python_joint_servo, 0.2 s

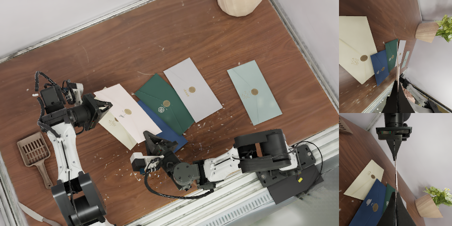R joints 75 114 48 64 63 -55, 259 75 141, 97 23 -10, 21 -55 81, 2. L joints -4 108 84 -49 53 -28, 394 146 153, 12 -81 -57, 21 -55 81, 2. Camera -50 149 1398, 26 -13 -96, -43 -90 0
right.servo_j([1.306, 1.985, 0.833, 1.118, 1.105, -0.962])
right.gripper.move(0.002)
left.servo_j([-0.069, 1.879, 1.460, -0.848, 0.927, -0.492])
left.gripper.move(0.002)

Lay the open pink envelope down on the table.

right.servo_j([1.308, 1.998, 0.837, 1.131, 1.111, -0.889])
right.gripper.move(0.000)
left.servo_j([-0.054, 1.866, 1.406, -0.783, 0.994, -0.501])
left.gripper.move(0.000)
